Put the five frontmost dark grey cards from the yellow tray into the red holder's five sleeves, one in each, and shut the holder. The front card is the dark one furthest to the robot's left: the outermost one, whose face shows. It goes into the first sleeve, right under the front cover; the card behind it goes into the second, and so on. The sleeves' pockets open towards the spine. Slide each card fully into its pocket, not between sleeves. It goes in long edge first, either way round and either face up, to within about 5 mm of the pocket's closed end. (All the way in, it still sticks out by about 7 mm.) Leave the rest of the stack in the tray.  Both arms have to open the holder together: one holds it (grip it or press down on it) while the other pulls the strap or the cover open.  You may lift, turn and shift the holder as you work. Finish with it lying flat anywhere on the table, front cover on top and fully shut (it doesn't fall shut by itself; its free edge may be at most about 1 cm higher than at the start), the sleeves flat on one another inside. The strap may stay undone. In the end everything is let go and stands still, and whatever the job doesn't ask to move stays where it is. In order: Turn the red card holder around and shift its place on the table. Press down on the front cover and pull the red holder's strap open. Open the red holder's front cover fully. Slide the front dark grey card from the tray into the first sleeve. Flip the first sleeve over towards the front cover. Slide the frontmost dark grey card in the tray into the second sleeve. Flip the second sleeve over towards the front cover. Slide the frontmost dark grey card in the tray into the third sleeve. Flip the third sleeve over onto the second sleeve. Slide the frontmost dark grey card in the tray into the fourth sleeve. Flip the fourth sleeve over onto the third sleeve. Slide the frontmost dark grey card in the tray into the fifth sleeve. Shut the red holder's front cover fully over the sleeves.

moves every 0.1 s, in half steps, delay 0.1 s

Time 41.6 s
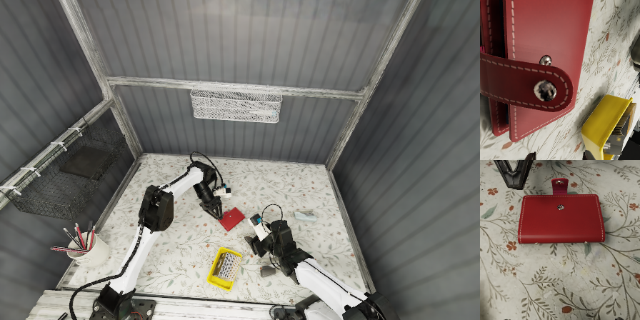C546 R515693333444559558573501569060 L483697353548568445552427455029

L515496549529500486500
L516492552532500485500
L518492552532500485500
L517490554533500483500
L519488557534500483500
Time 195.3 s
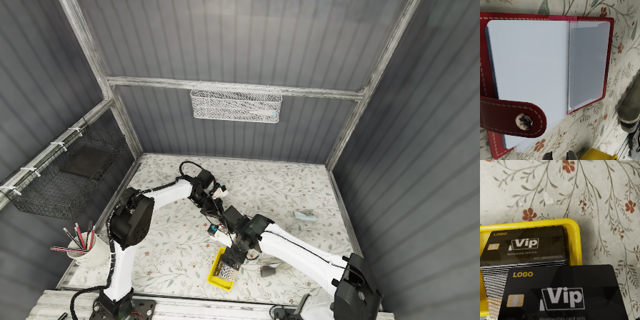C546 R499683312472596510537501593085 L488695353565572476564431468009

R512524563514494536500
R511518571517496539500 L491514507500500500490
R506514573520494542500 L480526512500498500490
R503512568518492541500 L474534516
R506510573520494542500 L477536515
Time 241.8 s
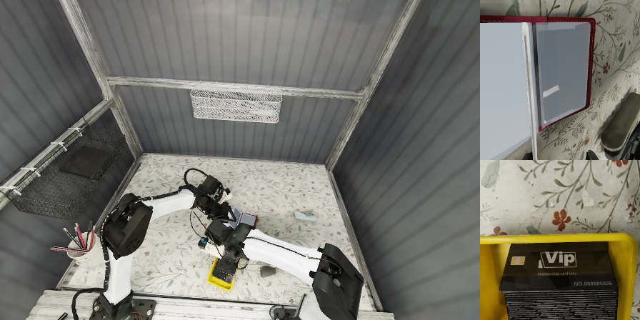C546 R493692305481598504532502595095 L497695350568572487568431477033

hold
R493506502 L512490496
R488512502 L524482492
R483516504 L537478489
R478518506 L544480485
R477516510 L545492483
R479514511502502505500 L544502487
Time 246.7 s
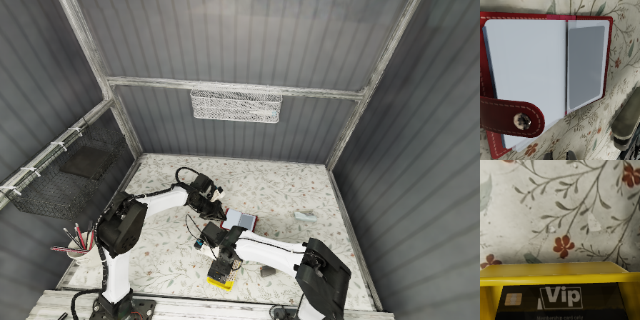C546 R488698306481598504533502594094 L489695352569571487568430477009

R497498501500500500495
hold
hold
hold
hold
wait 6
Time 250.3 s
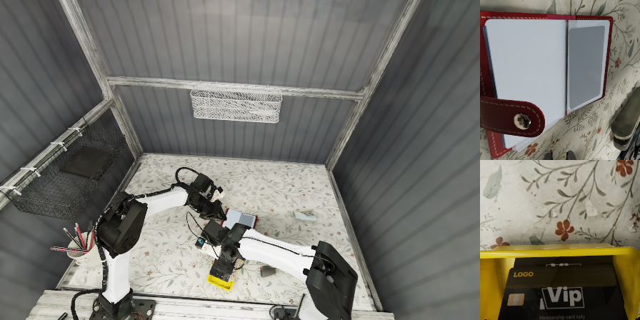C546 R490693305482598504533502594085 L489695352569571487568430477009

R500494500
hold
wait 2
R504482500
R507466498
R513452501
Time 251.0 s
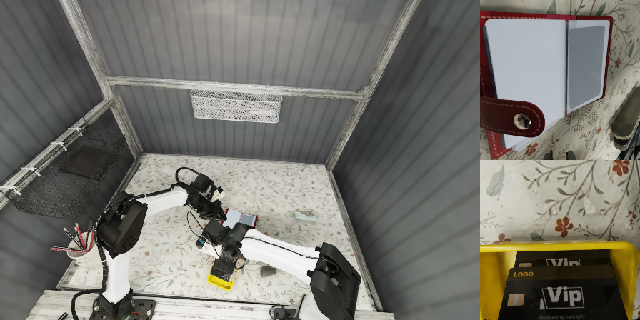C546 R491691305481598504532502595085 L489695352569571487568430477009

R519450501
R533474526503498510500
R541498548505498521500
R537514553506496524500
R526522555505492530500
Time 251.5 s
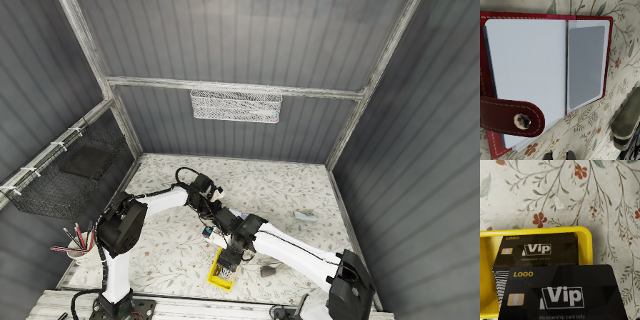C546 R497683311475596509536501593085 L489695352569571487568430477009

R511522560509486536500
R508522561510486540500
R510518568514486542500 L495506502
R504514571515484544500 L489512506
R503512570515484544500 L484518507
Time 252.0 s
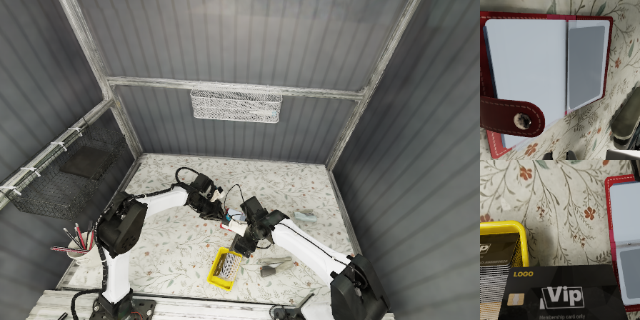C546 R506687325459590514536503593085 L489695352569571487568430478009

R503514570515484544500 L483524506500498500491
R503522568512484546500 L482530502500500500491
R503524563511484543500 L483534500
R503526563513484548500 L486536497
R500524560515482549500 L493536497
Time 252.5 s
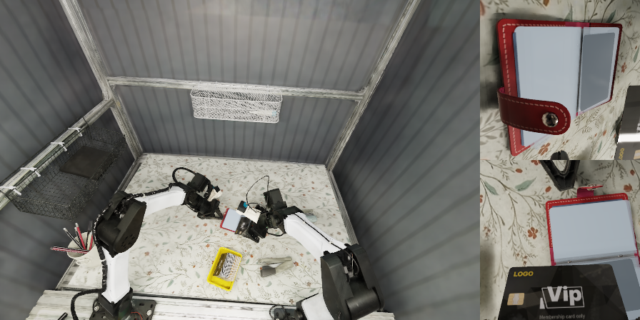C546 R512690341440577521536502593085 L485697354569572489569430479000

R497522551514484546500 L497538492
R488528532512484539500 L497540492
R479530515512484535500 L497544492
R477534504508486529500 L497546490
R477534498505490526500 L497542490
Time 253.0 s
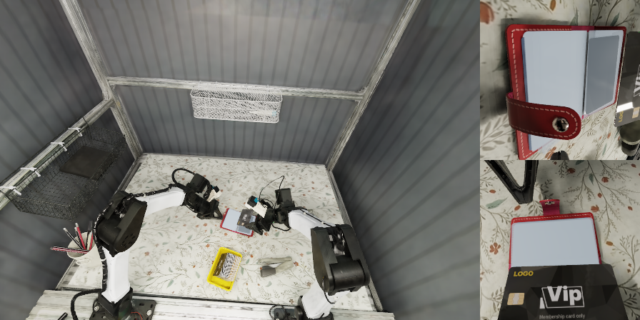C546 R514696351425562524532502595085 L485698355569571490568430478000

R480528496505492521500 L497536490
R483526493503492520500 L497532492
R484524492500494517500 L497530490
R485528488497496518500 L495530490
R486530486495496517500 L495526490
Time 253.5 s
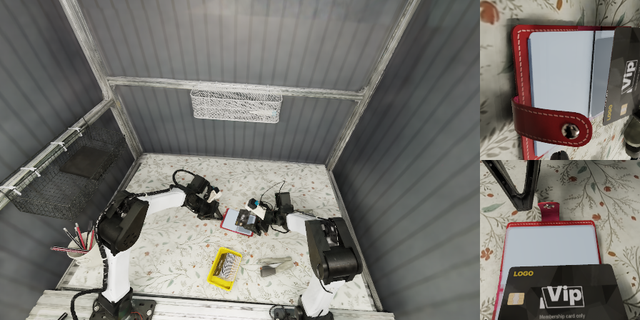C546 R512699353420555525529499596085 L485700355569572489569431478000

R486528486496496516500 L498516493
R488522487495496513500
R491514486496496511500
R491514484494496510500
R493516480492496510500
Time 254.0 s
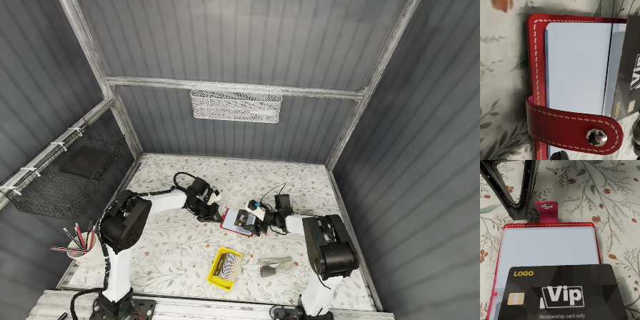C546 R511701354419552526529498596085 L485703354568572488569431478000

R493518480490496509500
R494516483491496507500
R495508490493498506500
R498500495
hold
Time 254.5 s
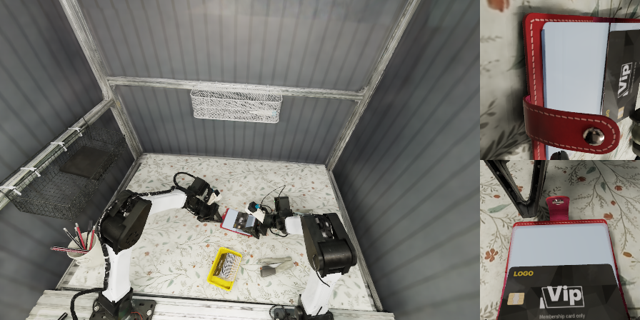C546 R510703351416550523528503596085 L485703354569571488568430478000

hold
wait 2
R502506501503500497500 L498510499
R504512500507500494500 L498520499
R504514500507500494500 L500526500
R504514501505500493500 L502528501
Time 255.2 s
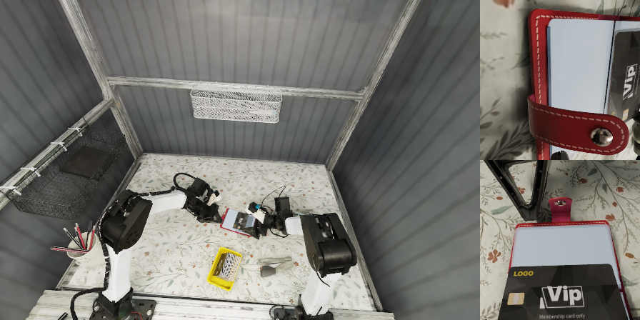C546 R510703351416549523527503596085 L484705353569572487569430478000

R504514506505500493500 L501524503
R504512506504500495500 L503520503
R504510506504500495500 L503520503
R504506506504500495500 L501520503
R504506506504502495500 L499518502
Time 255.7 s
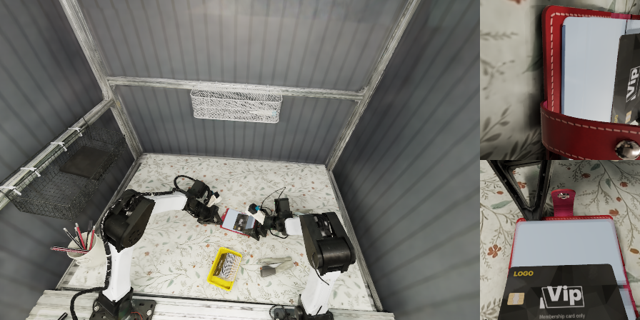C546 R510705350416549522527503596085 L485707353570570487567429478000

R504506506504502495500 L497520501
R504506506504502495500 L497520501500498506500
R500506506504502495500 L497518501500498506500
R495506507 L497518501500498506500
R491504505 L495518502502498507500
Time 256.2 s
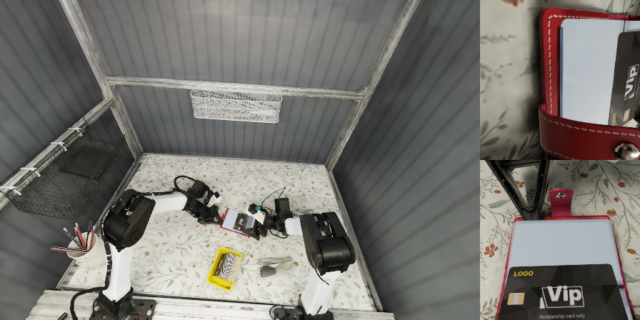C546 R511705351416549523527501596085 L485707353571569487566428478000

R489502506 L495518502502498507500
R487502506 L495518502502498507500
R483504504 L495518502502498507500
R487504506 L495518502502498507500
R490504505 L495518502502498507500
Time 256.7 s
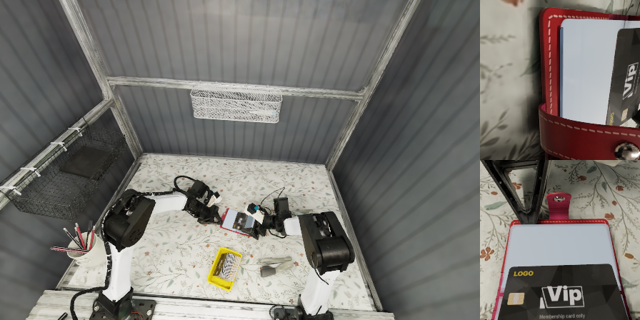C546 R509705352416549524527499596085 L485707353571569487566428478000

R494504504 L495518502502498507500
R494502504 L495518502502498507500
R494502504 L495518502502498507500
R494502504 L494518504502498507500
R496502505 L494518504502498507500
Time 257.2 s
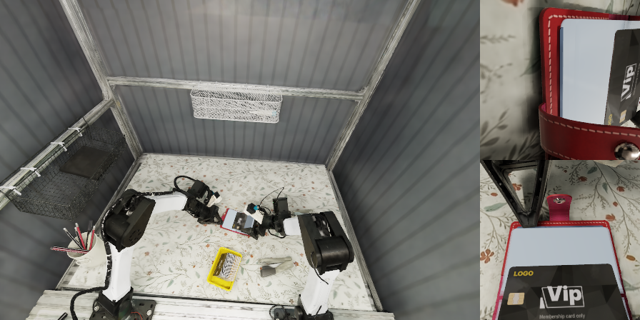C546 R509705352416549524527500596085 L485707353571569487566428478000

R499502504 L495518502502498507500
R500502504 L495518502502498507500
L495518502502498507500
L495518502502498507500
L495518502502498507500
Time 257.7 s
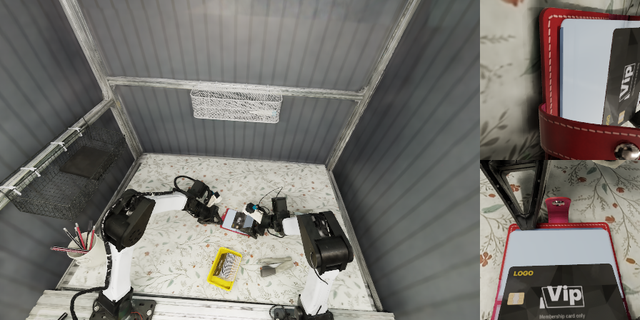C546 R508705352417550524528499596085 L485707353571569487566428478000

L495518502502498507500
L494518504502498507500
L495518502502498507500
R506502496 L495518502502498507500
R510502495498500499500 L495518502502498507500
R514502492 L495518502502498507500
R517500490496500500500 L495518502502498507500
R515502489 L495518502502498507500
R513504490 L494518504502498507500
R511504489 L494518504502498507500
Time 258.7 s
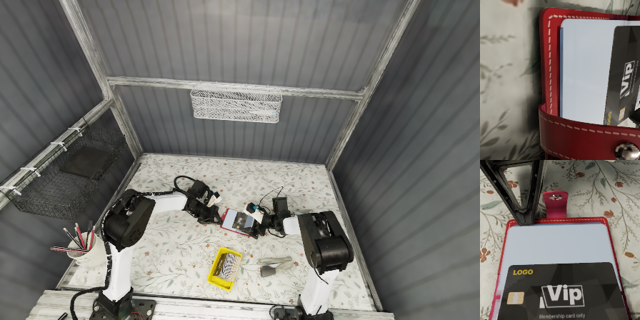C546 R509706352417551524528501596085 L485707353571569487566428478000

R509504488 L495518502502498507500
R509504488 L495518502502498507500
R508504490 L495518502502498507500
R508504490 L495518502502498507500
R506504490 L495518502502498507500
R506504490 L495518502502498507500
R504504489 L495518502502498507500
R503504488 L494518504502498507500
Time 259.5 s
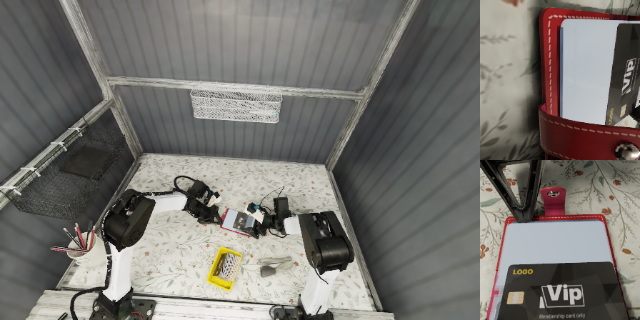C546 R510706352417551524529500596085 L485707353571569487566428478000

R500502489 L494518504502498507500
R498502493 L495518502502498507500
R498500495 L495518502502498507500
R497500497 L495518502502498507500
R497500497 L495518502501498509500
L495518502502498507500
L494518504502498507500
L494518504502498507500
L495518502502498507500
R496498500 L495518502501498509500
R493498502 L495518502501498509500
R490498505 L494518504501498509500
R485498505 L494518504502498507500
R483498506 L494518504502498507500
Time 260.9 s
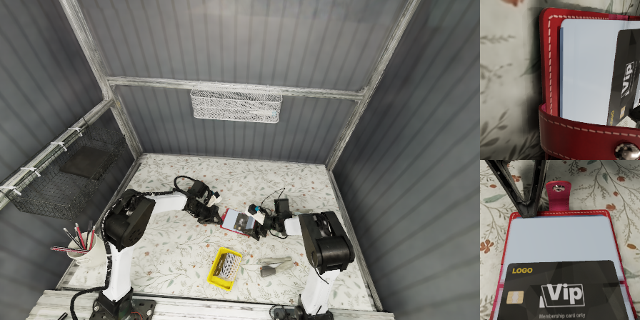C546 R511706351417551524528501596085 L485707353571569487566428478000

R480498507 L495518502501498509500
R486498509 L495518502501498509500
R489498511 L494518504501498509500
R493498512 L494518504502498507500
R495498513 L494518504502498507500
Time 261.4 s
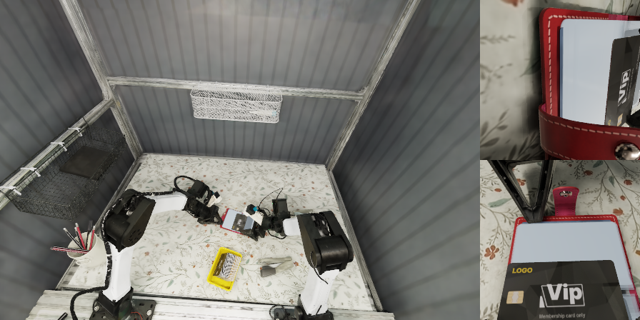C546 R509706350416550522527502596085 L485707353571569487566428478000

R495498513 L494518504501498509500
R495498513 L495518502501498509500
R497498512 L495518502501498509500
R500498511 L494518504501498509500
R501498509 L494518504502498507500
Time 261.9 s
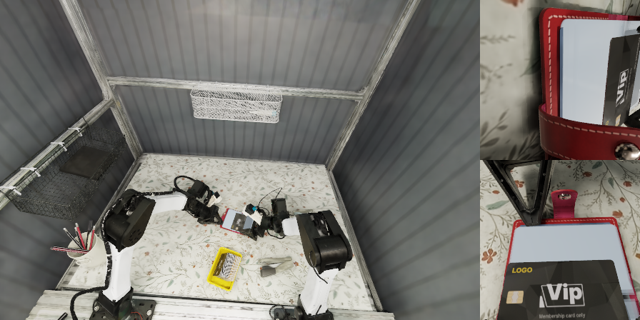C546 R508706351417550523527502596085 L485707353571569487566428478000

R502498507 L494518504502498507500
R500498504 L494518504501498509500
L495518502501498509500
L495518502501498509500
L494518504501498509500
R504494500498500493500 L494518504502498507500
R509490499498500488500 L494518504502498507500
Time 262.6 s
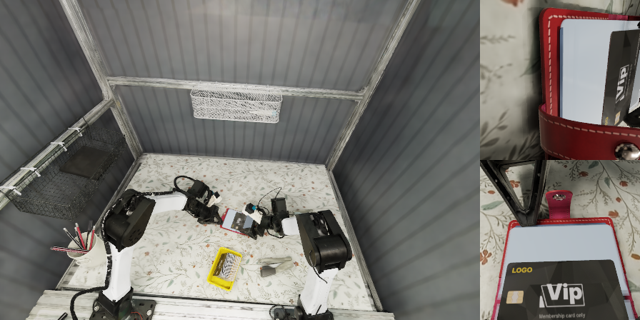C546 R508706352417551524528502596085 L485707353571569486566428478000

R512488498496500483500 L495518502501498509500
R514486491495500481500 L495518502501498509500
R515484489494498478500 L494518504501498509500
R516482487494498478500 L494518504501498509500
R512488485496498483500 L494518504501498509500
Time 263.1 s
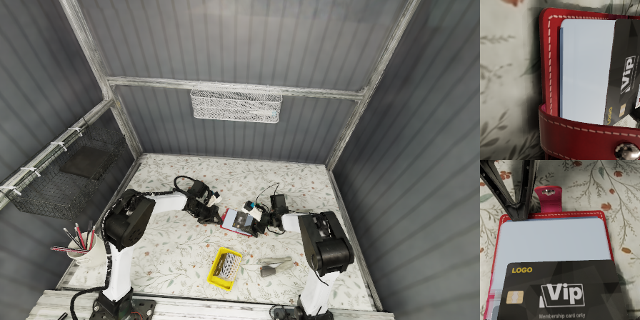C546 R510705353422559523529502596085 L485707353571569486566428478000

R508492484497498490500 L494518504501498509500
R507496483500496496500 L495518502501498509500
R506500485 L495518502502498507500
R504498484 L495516502502498507500
R504498484 L495518502501498509500
R504498484 L494518504501498509500
R504498484 L494518504501498509500
R504498484 L494518504501498509500
R503498486 L494518504501498509500
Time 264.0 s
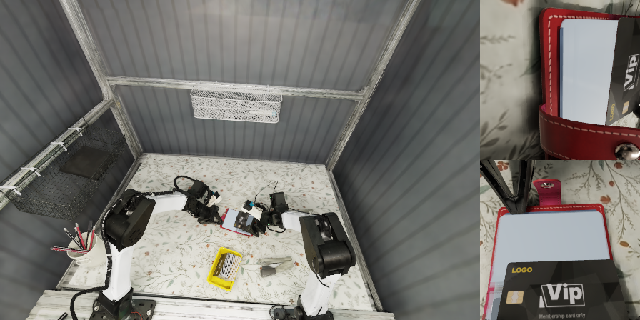C546 R511705353425563522529501596085 L485707353571569486566428478000

R504498489 L494518504501498509500
R503498493 L495518502501498509500
R502500494 L495516502502498507500
L495516502502498507500
R499494504 L495518502501498509500
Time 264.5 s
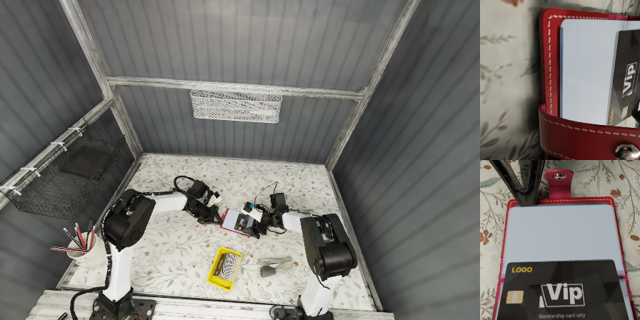C546 R512705351426564520528502596085 L485707353571569486566428478000

R499494504 L494518504501498509500
R499494504 L494518504501498509500
R497494503 L494518504501498509500
R497494503 L495518502502498507500
R497494503 L495516502502498507500
R499494504 L495518502501498509500
R499494504 L494518504501498509500
R499492504 L494518504501498509500
R499490502 L495518502501498509500
R501490503 L494518504501498509500
R499492502 L494518504501498509500
R497496501 L495518502501498509500
R497498501 L495516502502498507500
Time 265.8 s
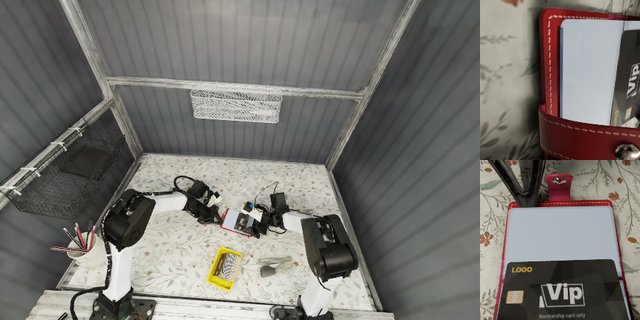C546 R511704351426564521528501596085 L485707353571569486566428478000

R497496501 L495518502501498509500
R497496503 L495518502501498509500
R497496501 L494518504501498509500
R497498503 L495516502502498507500
R497498503 L495516502502498507500
R497498501 L494518504501498509500
R497498503 L494518504501498509500
R499498504 L494518504501498509500
L495516502501498509500
L495518502501498509500
L495518502501498509500
L495516502501498509500
L495516502502498507500
L495516502502498507500
L495518502501498509500
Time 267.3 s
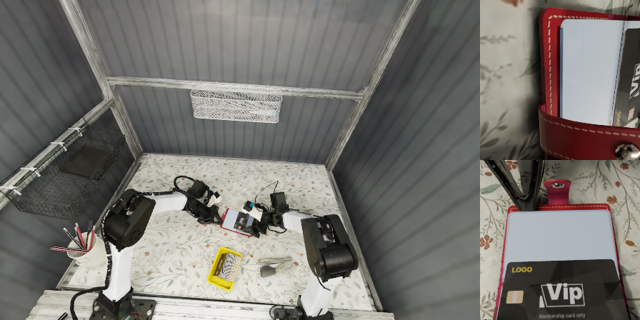C546 R511704351425563521528501596085 L485707353571569486566428478000

L494518504501498509500
R501504498 L494518504501498509500
R501506498 L495516502501498509500
R499510497498502499500 L495516502501498509500
R499512497 L495516502501498509500
R501512498 L495516502502498507500
R501512496 L495516502502498507500
R502514494 L495516502501498509500
R502514494 L494518504501498509500
R502514494 L495518502501498509500
R502514494 L495516502502498507500
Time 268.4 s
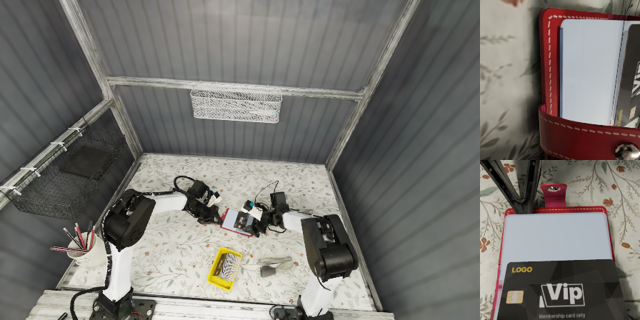C546 R511703352425563522528500596085 L485707353571569486566428478000

R503512493 L495516502501498509500
R503510493 L495516502501498509500
R502508494 L494518504501498509500
R501506498 L495516502502498507500
L495516502502498507500
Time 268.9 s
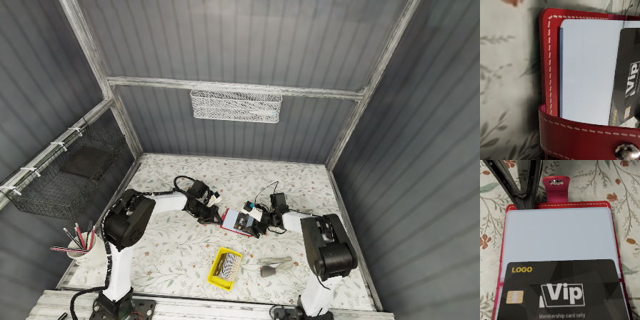C546 R511705351425563521528502596085 L485707353571569486566428478000

L495518502501498509500
L494518504501498509500
L494518504501498509500
L494518504501498509500
R500502500 L494518504501498509500
R499504497 L495518502501498509500
R494502500 L495518502501498509500
R491502501 L495516502501498509500
R488500502 L495516502501498509500
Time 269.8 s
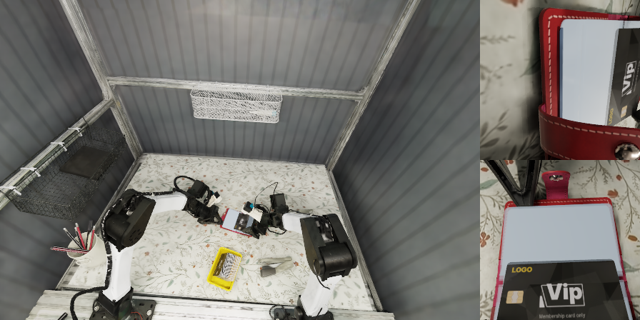C546 R511705351426564521529502596085 L485707353571569486566428478000

R486500503 L495516502502498507500
R486500503 L495516502502498507500
R483500504 L495516502501498509500
R485500505 L494518504501498509500
R485500505 L495518502501498509500
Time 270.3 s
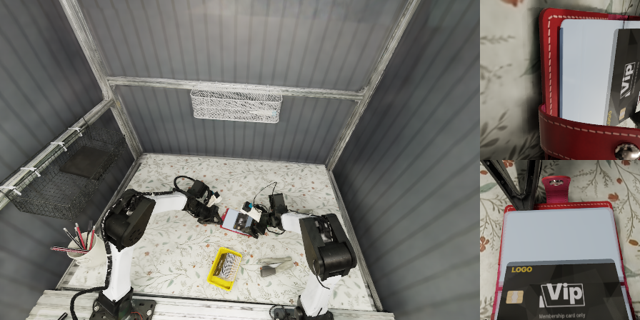C546 R510705351426564522529502596085 L485707353571569486566428478000

R488500504 L495516502501498509500
R488498504 L495516502501498509500
R488498504 L495516502501498509500
R488498504 L495516502502498507500
R488498504 L495516502502498507500
R490496503 L495516502501498509500
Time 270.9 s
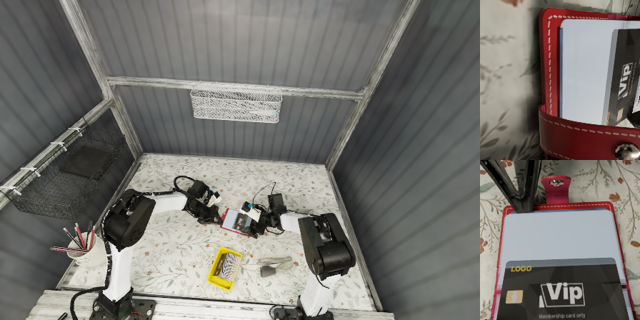C546 R509706352426564522529502596085 L485707353571569486566428478000

R495494502 L494518504501498509500
R497492503 L494516504501498509500
R497492501 L495516502502498507500
R499492502 L495516502502498507500
R499494502 L495516502502498507500
R499494502 L495516502502498507500
R499494502 L495516502502498507500
R499494502 L495516502502498507500
R499494502 L495516502502498507500
R500496500 L495516502502498507500
R500496500 L495516502502498507500
L495516502502498507500
L495516502502498507500
R500496500 L495516502502498507500
R500496500 L495516502502498507500
L495516502502498507500
L495516502502498507500
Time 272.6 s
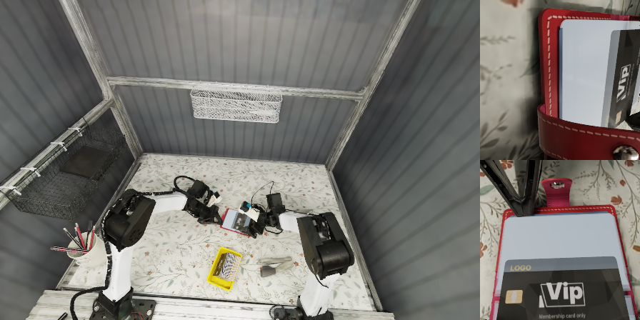C546 R508706352426564521529502596085 L485707353571569486565428478000

L495516502502498507500
L495516502501498509500
L495516502501498509500
L495516502502498507500
L495516502502498507500
L495516502501498509500
R495500502 L495516502501498509500
R490502505 L495516502501498509500
R482504508 L495516502501498509500
R477504510 L495516502502498507500
R471506512 L495516502502498507500
